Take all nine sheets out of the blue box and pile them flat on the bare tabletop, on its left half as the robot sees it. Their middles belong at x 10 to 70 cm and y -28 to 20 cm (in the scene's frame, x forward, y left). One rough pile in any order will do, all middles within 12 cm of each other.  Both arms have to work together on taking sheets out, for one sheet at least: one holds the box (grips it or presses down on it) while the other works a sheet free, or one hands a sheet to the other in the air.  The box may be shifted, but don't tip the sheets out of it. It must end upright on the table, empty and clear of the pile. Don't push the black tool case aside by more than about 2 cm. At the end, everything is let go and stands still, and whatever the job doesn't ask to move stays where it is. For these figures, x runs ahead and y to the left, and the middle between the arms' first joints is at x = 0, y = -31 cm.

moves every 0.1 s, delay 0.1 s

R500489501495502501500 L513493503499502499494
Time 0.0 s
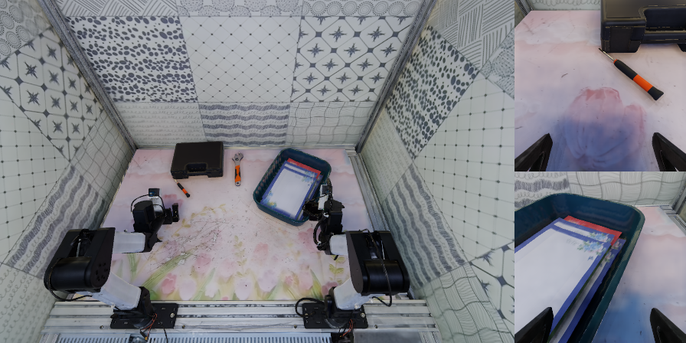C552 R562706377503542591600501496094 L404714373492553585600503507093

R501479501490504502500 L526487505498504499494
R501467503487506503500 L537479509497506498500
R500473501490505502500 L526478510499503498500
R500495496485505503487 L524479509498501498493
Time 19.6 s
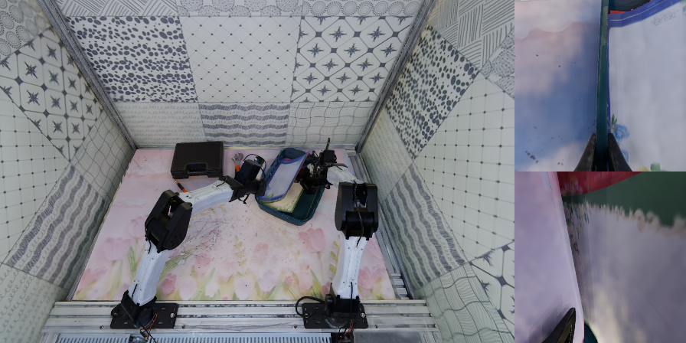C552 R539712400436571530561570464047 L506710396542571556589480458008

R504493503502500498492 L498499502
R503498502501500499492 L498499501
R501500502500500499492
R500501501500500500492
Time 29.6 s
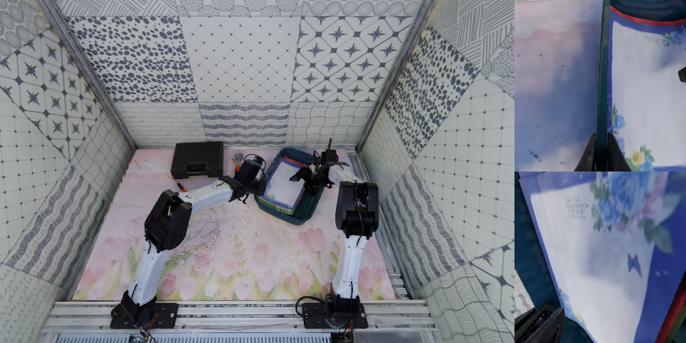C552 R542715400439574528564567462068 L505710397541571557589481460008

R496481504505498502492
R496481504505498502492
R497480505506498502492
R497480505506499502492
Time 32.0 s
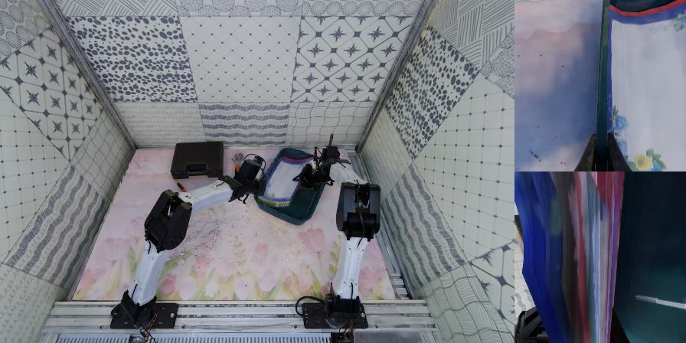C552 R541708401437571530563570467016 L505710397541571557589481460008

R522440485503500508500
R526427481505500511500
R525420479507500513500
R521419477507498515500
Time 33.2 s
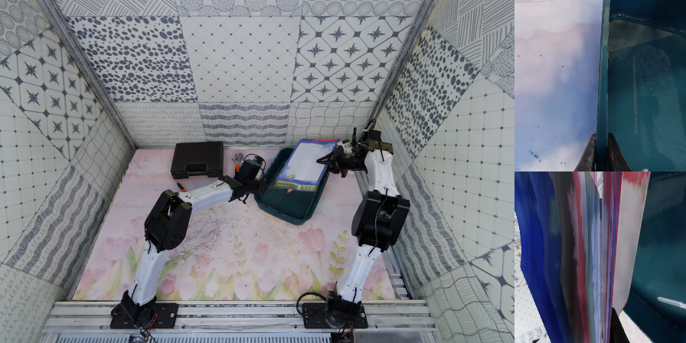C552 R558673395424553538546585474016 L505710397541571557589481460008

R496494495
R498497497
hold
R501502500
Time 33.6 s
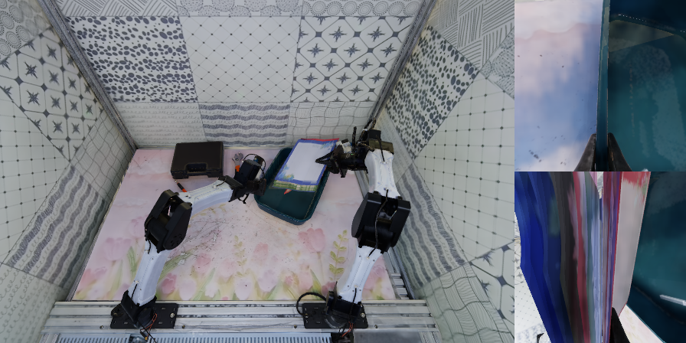C552 R556670394423552537545586474016 L505710397541571557589481460008

R501503501
R501502501
R501502501
R501502501
R501502501
R501502501
R501502501
R501502501
R501501500 L500500500500500500540
R501499499 L500499500500500500540
R501498498 L498495498500500501525
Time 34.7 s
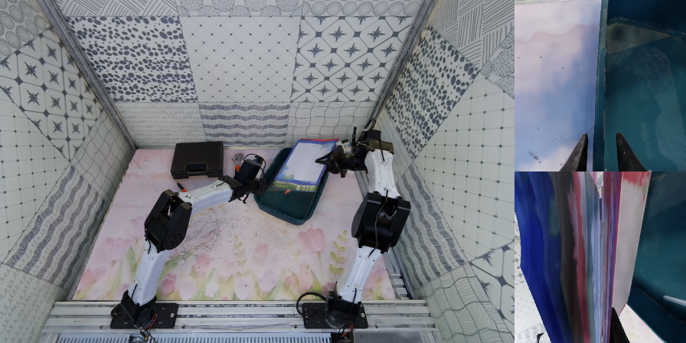C552 R556671394423552537545586474016 L506709397542570558589480459047

R501496497 L496492495
R501495497 L493479492
R501494497 L489470488497500502500
R501493497 L486465486497500503500
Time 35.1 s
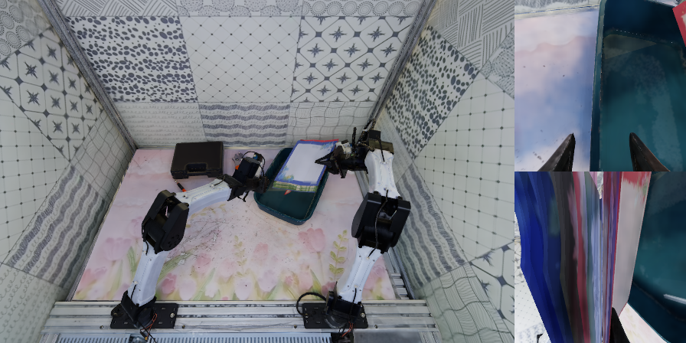C552 R556671393423552536545585473016 L505704397543568559589480459049

R501491497 L476470488497499504500
R502490497 L466479491497497505500
R502489497 L460490493497496506500
R488489491 L454505494496495507500
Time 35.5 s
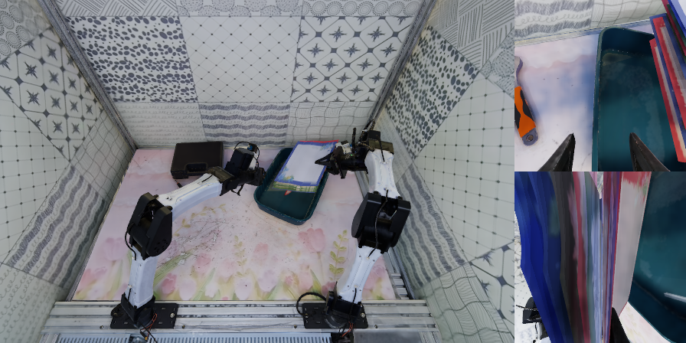C552 R556671392422552535544585472016 L498686396543564564589479460049

R475489485503501499500 L453515495495495508500
R464489479503501500500 L453518497496495508500
R469488487505501499500 L464517497496496507500
R473490493505503499500 L465512498498496506500
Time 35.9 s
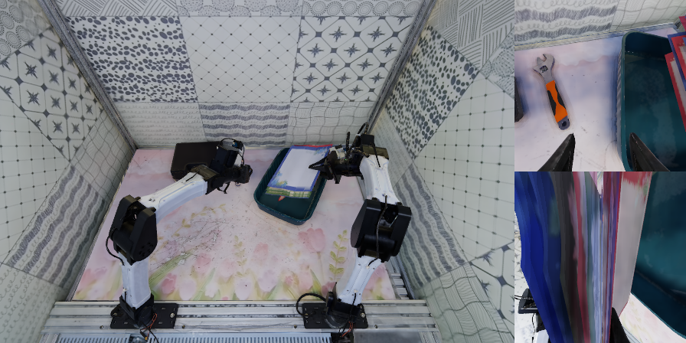C552 R545669384421551533544586473016 L484686396537566565592482466049

R474495495504504499500 L464508499499496506500
R469499490502504499500 L458506500499495506500
R475496494503504498500 L466506501499496505500
R475493496505504498500 L465506501500495505505
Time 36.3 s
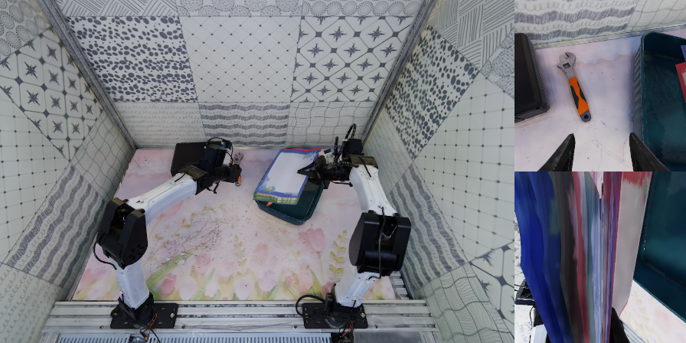C552 R535670379420550532543586473016 L473683397532565568594485470049

R475493496505505498500 L464509500500496505505
R468496492504505499500 L459510500499495505500
R475494495504505499500 L467509501499496505500
R476492497505506499500 L467507501499496504500
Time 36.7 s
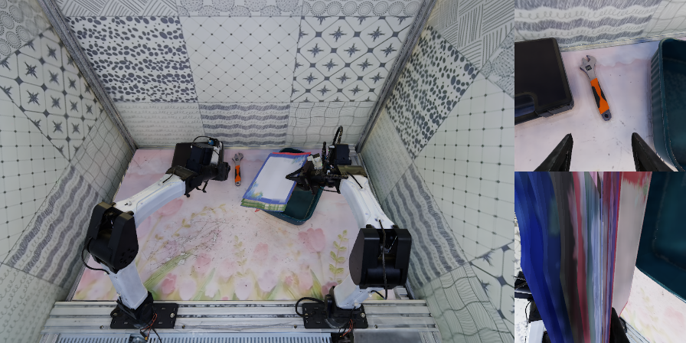C552 R524670372419550532543586474016 L462682398527564572596487475053

R475493498505507499500 L466507500499496504500
R468495494504506499500 L461508499499496505500
R475493497504506500500 L468509499499497504500
R476492499505507500500 L468508500499497504500
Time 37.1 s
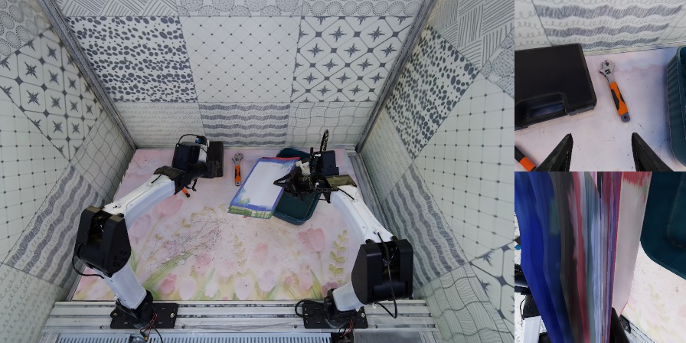C552 R513670367419550531544586474016 L450679400521562576598490480053

R474492499506507500500 L468509500498497504500
R467493494506507500500 L463508500498496504500
R475491499506507501500 L469509499498497503500
R476490501506508501500 L470509498498498503500
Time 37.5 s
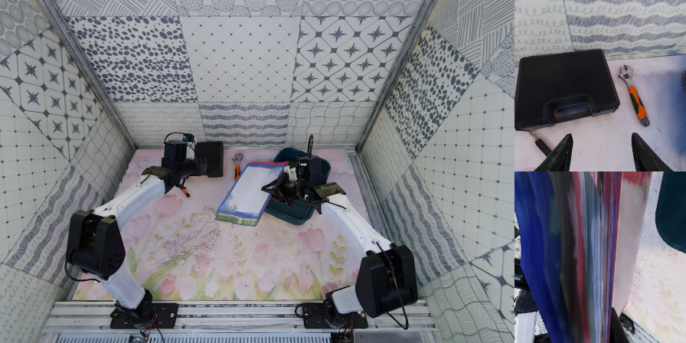C552 R503671361419551531544586475016 L439677401515560578599493486053

R474489501506508502500 L470509498498499503500
R467490496506507502500 L466509499498498502500
R474490498506507502500 L472510499498498502500
R476488501506509502500 L473509499498498502505
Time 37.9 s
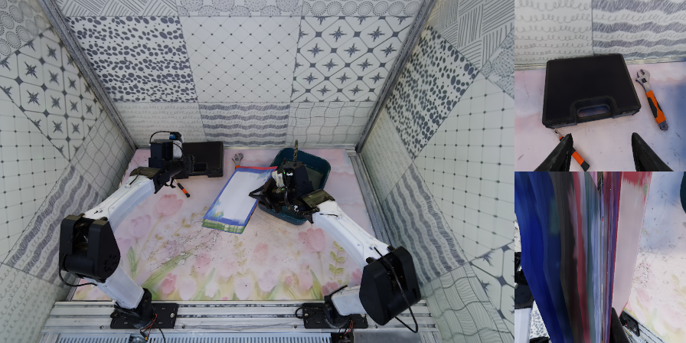C552 R492671355419551530545586475016 L427675402509558581600496492053

R473487501507509503500 L472509500498499502505
R466487496507508503500 L467508500498498502500
R474488500506508504500 L472510499498498502500
R475488502506509504500 L473509499498499502500
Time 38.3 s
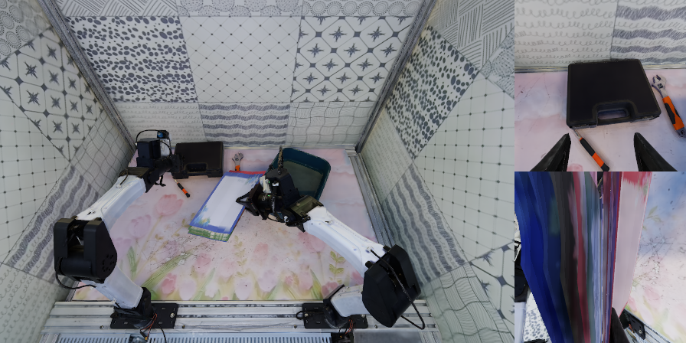C552 R483671350419550531545586477016 L418673403505557582600497496058

R472490502505510504500 L472509500498499501500
R464492497505509503500 L467508501498499501500
R471494501504508503500 L473508501498498501500
R471494505504509504500 L474506502499499501500
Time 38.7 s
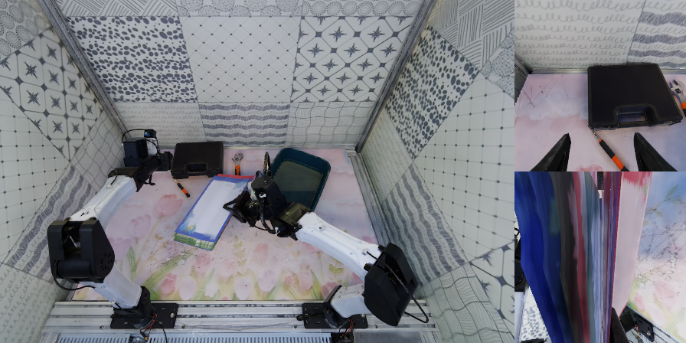C552 R472671343419550530545586478016 L405672403499555583600499502058

R468489506505510505500 L474504503500499501500
R460486501506509506500 L468502505500499501500
R466483503506508507500 L472503504
R468487506506509507500 L487505505
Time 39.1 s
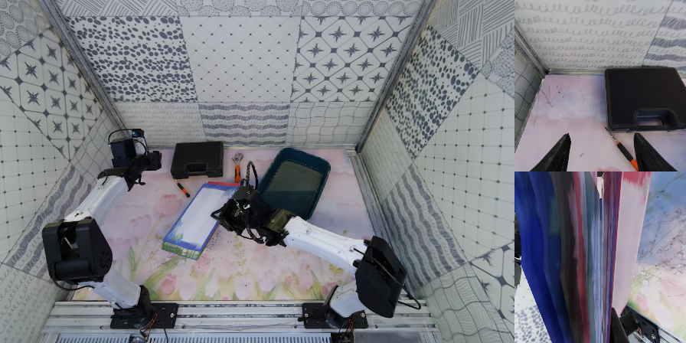C552 R462673338420551531546586477016 L394670403494553585600501506058

R467492506506510507500 L501509505498502500500
R460496501506509508500 L506512504497503499500
R467494503506508508500 L506513504497503499500
R476501509506509509500 L506513504496502499500
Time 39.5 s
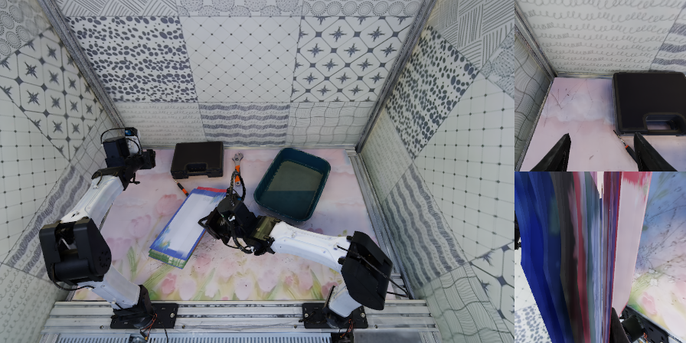C552 R453678333420551531547586478016 L393669404493552585600502507058

R482508515506509509500 L506513504496502499500
R483519513506509509500 L505513504496502499500
R487519510504507507500 L503513502496502499500
R492523509504507507500 L501511500497501499500
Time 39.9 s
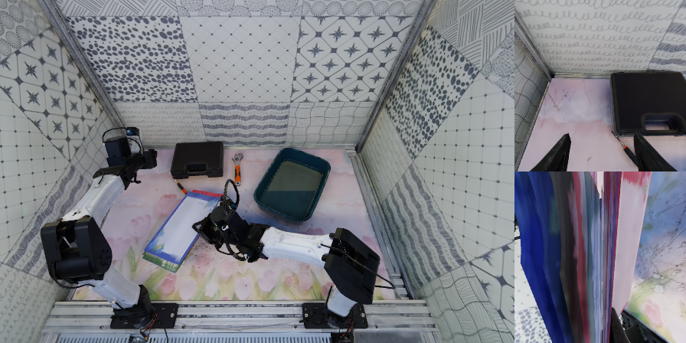C552 R449686333420549534544587479016 L394671405495553585600501505058

R495520511505507508500 L500506499
R497526511505507508500 L500503498
R496519510504506507500 L499503498
R500519508503506505500 L499502499
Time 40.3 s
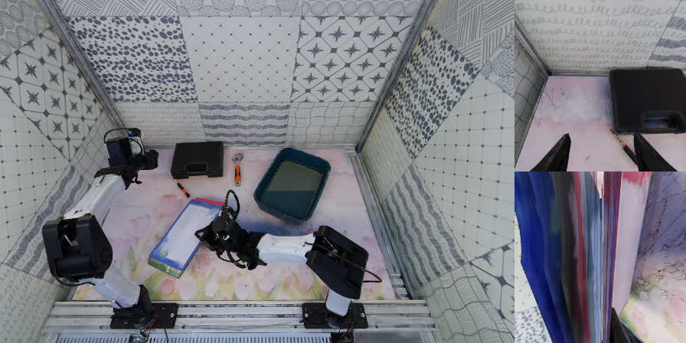C552 R450698332420549535544587478016 L394672405496554584600501504058

R503518507503506504500 L499502499
R504519506502506503500
R506526505501506500500
R506525506501506499500
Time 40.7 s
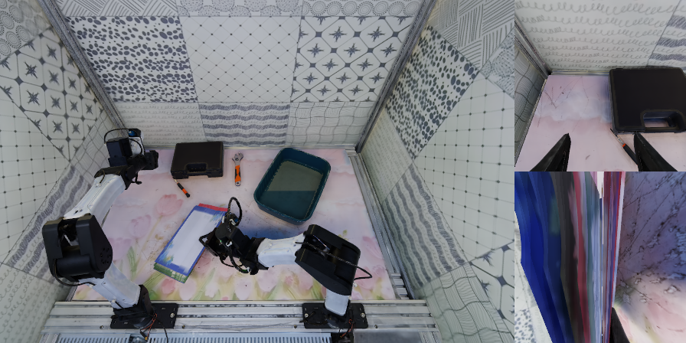C552 R452706331421551534546586477016 L394672405496554584600501504058

R506521506501506500500
R505518506501506500500
R503511507502506501500
R502509508502506501500
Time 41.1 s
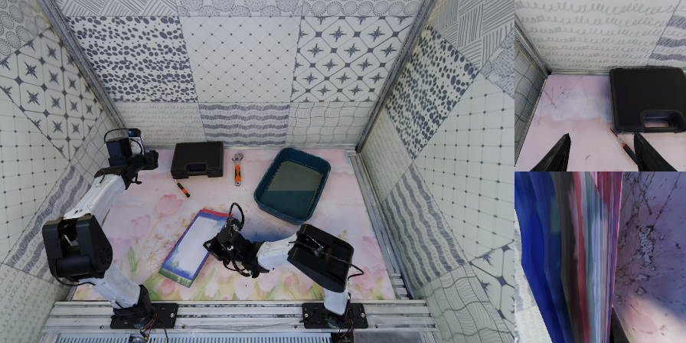C552 R454713330423555533549584476016 L394672405496554584600501504058

R502509508502506501500
R503510508501506500500
R504512507501506499500
R504512507501506499500
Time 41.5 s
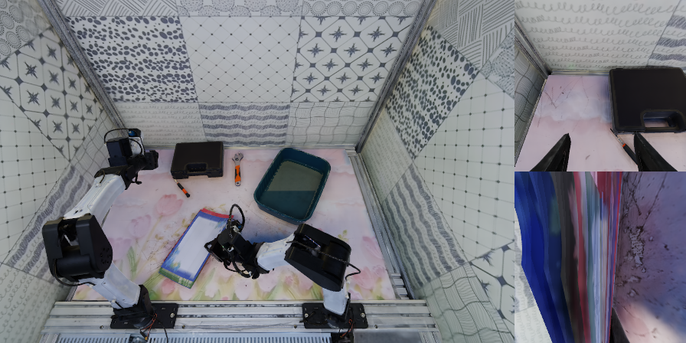C552 R455715330424555533550583476016 L394672405496554584600501504058

R505514507500506498500
R505516506500506497500
R505514506500506498500
R505512506500506498500
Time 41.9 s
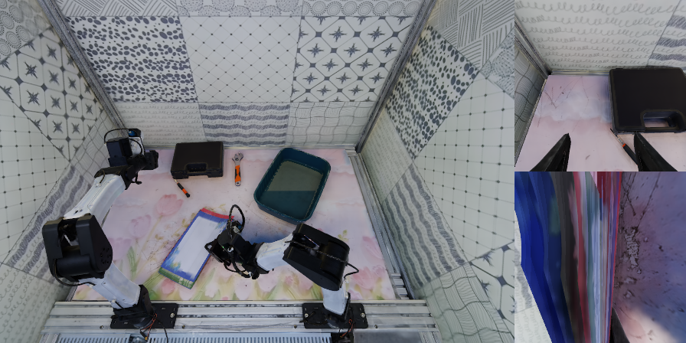C552 R455716330424556533551583475016 L394672405496554584600501504058

R505511506500505498500
R505511506500505498500
R505511506500505498500
R505511506500505498500
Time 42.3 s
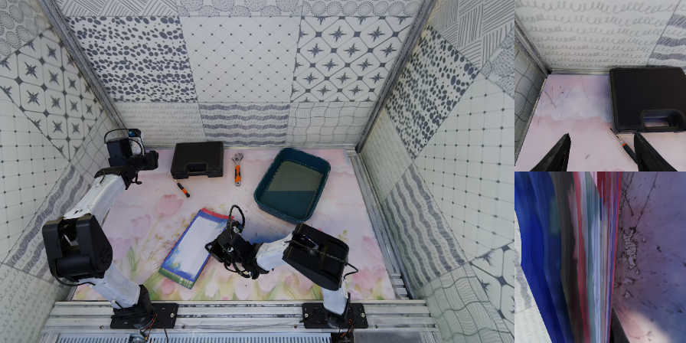C552 R455716330424556533551583475016 L394673405496555584600501504058

R505510506500505498500
R505509505500504498500
R504507503500503498500
R504506502
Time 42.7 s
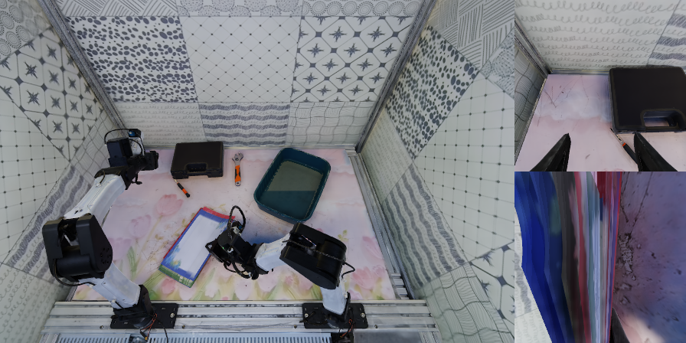C552 R455718331425556536550583474016 L394673405496555584600501504058

R503505501
R503504500
R503504500
R503504499
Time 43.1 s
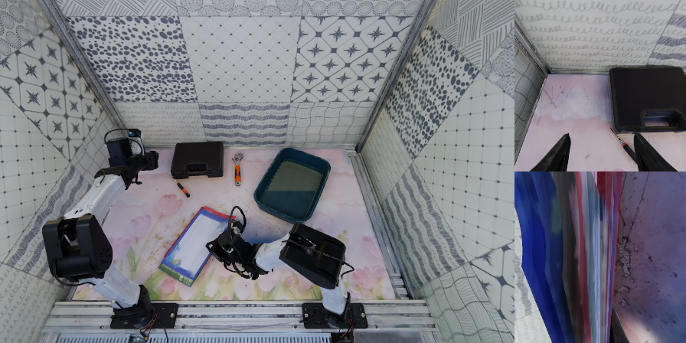C552 R455718332426556537549583474016 L394673405496555584600501504058

R503504499
R502504499
R502504499
R502504499
R502503499
R502503499
R502503499
R502503499
R501502500500500499514
R499500501500500499514
R499495499500500501519
R497485499501499504511
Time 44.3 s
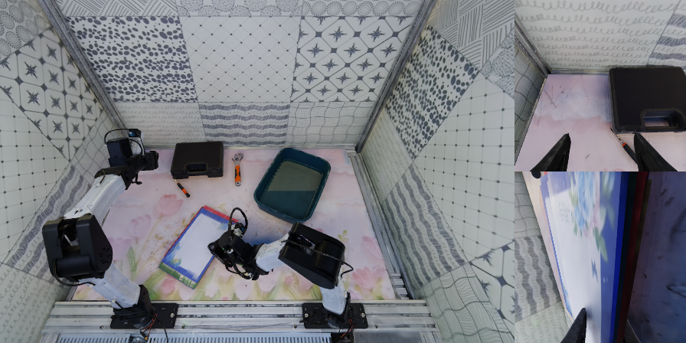C552 R457721331429559537552580472034 L394673405496555584600501504058

R507486494500499502511
R516487489500499501506
R525486484499499500500
R528487482
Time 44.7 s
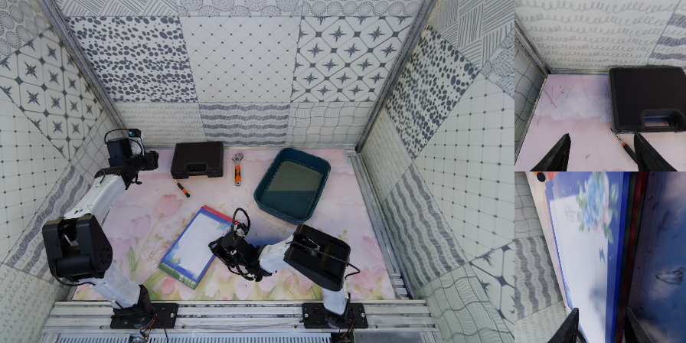C552 R463720329430561538553580471044 L394673405496555584600501504058

R527474482499498501500
R524461483499498501500
R516441486500497503500
R508423491502497507500
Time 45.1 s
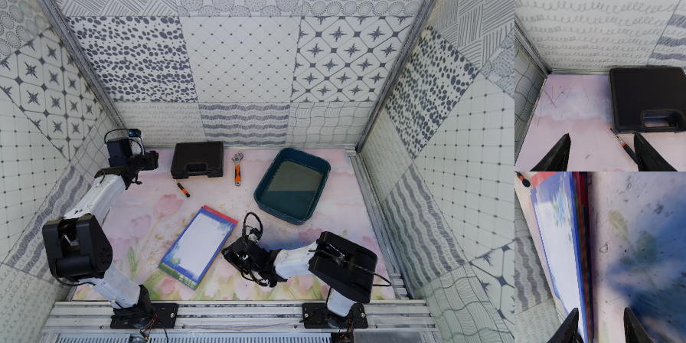C552 R475716323436568535560573468044 L394673405496555584600501504058

R498435495503497509500
R491452499503498509500
R487470501502498508500
R485473501503498509500
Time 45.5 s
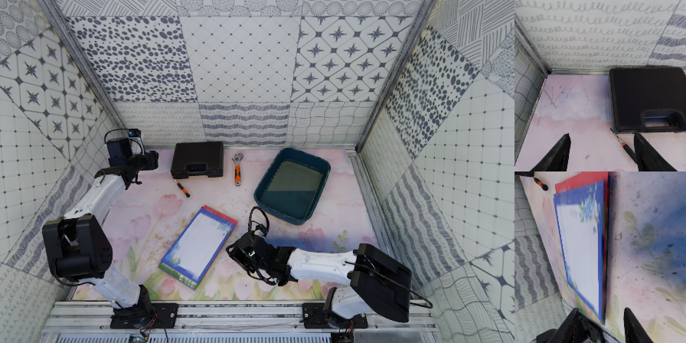C552 R479708321437569535561572468044 L394673405496554584600501504058

R481468503504497512500
R479466504504498513500
R480467504504498513500
R483471503504498512500
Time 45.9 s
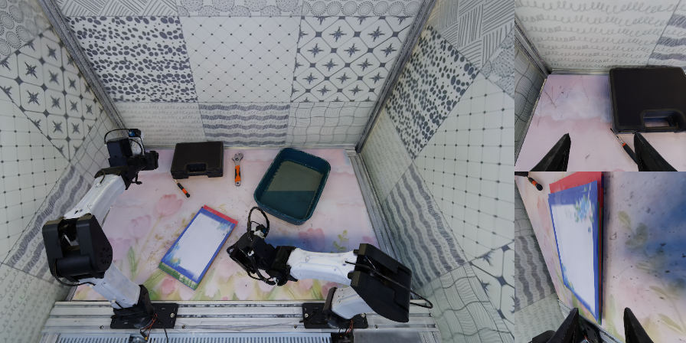C552 R478706322436568535560573468044 L394673405496554584600501504058

R488478501503498510500
R492485501502499507500
R495492500501499504500
R498497500
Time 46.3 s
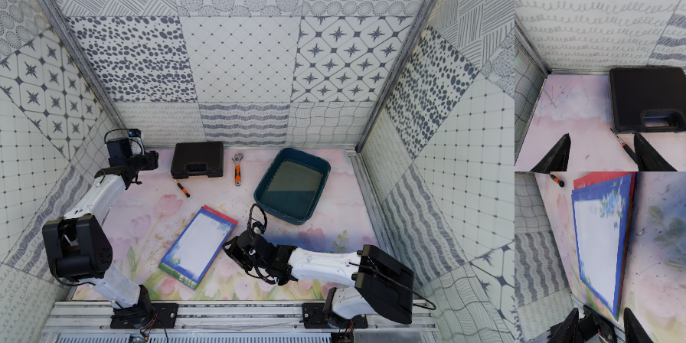C552 R475700322430562536555579471044 L394673405496554584600501504058

hold
hold
hold
hold
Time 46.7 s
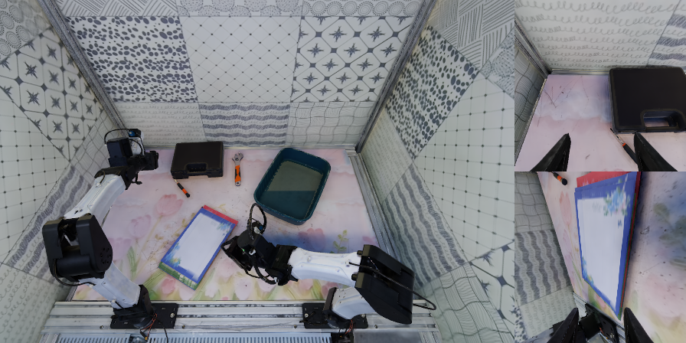C552 R474700322429561535554579472044 L394673405496554584600501504058

hold
hold
hold
hold
